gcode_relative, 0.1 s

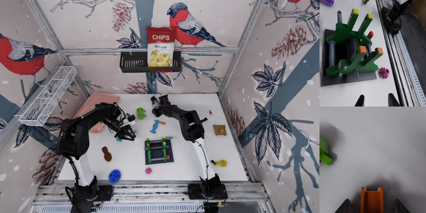R 560 -24 18, 53 48 -70, 68 -73 2, 47. L 253 98 158, -39 -78 -49, -86 14 48, 28. Camera -127 -58 881, 64 0 -77, -1 -100 -1

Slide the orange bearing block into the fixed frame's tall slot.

T1 G91 G1 X0.1 Y0.3 Z0.3 A-0.2 B-0.1 C-0.1 S36.1
T2 G91 G1 X0.0 Y0.0 Z0.0 A0.0 B0.0 C0.0 S27.6
